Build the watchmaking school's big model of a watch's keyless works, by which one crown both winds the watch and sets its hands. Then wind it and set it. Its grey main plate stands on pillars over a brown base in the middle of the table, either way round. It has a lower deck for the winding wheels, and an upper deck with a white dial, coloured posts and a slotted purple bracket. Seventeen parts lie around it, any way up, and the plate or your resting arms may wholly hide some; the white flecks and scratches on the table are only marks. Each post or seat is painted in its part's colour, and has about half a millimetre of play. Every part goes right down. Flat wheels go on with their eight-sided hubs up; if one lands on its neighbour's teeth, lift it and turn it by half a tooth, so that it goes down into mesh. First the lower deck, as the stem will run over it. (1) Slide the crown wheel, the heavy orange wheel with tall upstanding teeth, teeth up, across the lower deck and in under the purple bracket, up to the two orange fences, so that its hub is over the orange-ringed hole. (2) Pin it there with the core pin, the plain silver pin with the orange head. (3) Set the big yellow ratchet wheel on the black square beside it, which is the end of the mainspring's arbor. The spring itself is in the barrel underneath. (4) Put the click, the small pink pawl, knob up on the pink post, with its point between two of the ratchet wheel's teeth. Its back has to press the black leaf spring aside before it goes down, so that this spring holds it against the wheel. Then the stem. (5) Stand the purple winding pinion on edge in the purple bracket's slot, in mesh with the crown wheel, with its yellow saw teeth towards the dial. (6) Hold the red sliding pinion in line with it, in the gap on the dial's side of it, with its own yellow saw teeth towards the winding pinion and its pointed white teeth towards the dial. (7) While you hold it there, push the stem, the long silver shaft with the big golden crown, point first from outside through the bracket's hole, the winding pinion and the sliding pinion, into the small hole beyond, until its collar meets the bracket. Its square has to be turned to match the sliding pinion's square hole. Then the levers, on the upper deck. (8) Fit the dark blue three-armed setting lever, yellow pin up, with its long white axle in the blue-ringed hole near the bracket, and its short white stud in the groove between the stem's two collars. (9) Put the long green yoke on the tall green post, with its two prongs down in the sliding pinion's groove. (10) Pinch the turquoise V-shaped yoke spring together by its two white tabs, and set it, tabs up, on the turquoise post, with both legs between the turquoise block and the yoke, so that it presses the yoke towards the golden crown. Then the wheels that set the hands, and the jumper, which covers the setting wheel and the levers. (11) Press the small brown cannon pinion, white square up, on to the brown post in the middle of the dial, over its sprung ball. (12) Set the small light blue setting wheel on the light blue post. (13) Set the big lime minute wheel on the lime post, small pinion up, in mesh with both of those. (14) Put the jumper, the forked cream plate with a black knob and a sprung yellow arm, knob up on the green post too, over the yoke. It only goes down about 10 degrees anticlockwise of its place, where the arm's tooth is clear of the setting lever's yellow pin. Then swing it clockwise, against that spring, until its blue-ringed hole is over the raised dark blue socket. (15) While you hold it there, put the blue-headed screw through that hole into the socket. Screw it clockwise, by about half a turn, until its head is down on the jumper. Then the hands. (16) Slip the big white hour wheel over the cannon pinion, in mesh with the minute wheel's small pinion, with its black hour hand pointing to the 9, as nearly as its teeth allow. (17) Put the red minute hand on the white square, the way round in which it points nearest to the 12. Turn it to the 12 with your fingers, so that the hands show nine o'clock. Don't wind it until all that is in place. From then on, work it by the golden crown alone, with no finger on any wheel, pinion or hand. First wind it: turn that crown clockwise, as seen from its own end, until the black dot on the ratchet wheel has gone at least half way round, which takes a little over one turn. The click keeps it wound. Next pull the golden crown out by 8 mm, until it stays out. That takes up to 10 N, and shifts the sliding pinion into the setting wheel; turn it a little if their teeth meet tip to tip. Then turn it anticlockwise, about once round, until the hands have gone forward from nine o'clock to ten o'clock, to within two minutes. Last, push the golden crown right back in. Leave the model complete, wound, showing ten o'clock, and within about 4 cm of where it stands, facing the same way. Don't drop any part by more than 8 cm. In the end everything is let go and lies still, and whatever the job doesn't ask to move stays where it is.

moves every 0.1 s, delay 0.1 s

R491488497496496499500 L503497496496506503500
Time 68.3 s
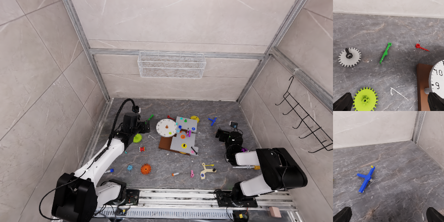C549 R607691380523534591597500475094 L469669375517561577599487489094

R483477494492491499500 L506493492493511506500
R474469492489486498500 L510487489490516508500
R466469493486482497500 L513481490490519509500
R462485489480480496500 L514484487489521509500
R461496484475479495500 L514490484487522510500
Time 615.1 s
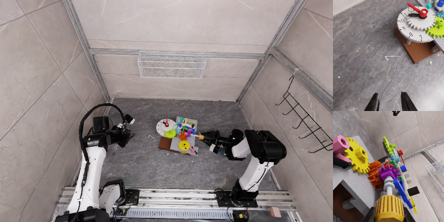C549 R557683361403503525508410542032 L459661351546568557577501437028

R499498497502497500490
R499498497501497500490
R499498497501497500490
R500498497500497500490
R499498497499497501490
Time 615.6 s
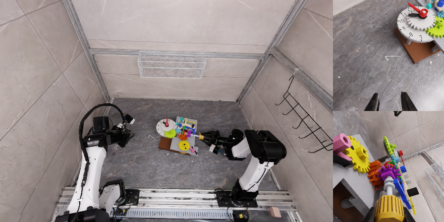C549 R557683361403503525507409540032 L459661351546568557577501437028

R500498497499497501490
R500498497
R500498497511497498490
R499499497522497496490
R499499497521497496490
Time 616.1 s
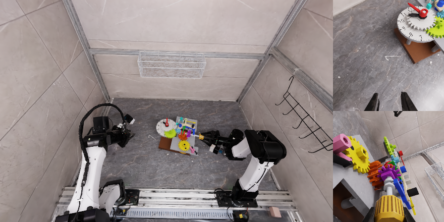C549 R557683361403503524505406534032 L459661351546568557577501437028

R499499497515497497490
R500499497509498498490
R500499498506498499490
R500499498504498499490
R499499497502498500490
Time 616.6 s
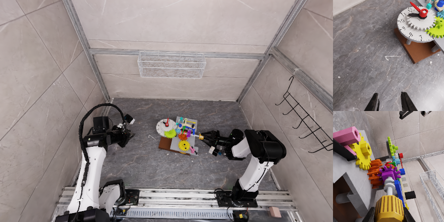C549 R557683361403503524503403525032 L459661351546568557577501437028

R499499498
R500499498
R500499498
R500499498
R499499498
R499499498
R500499498
R497499499
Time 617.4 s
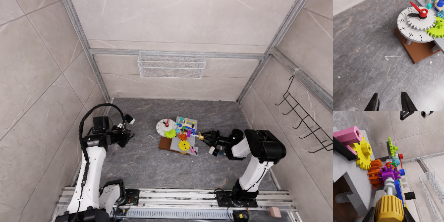C549 R557683361403503523503403524032 L459661351546568557577501437028

R493499500
R491499500
R488499501
R488499501
R485499502
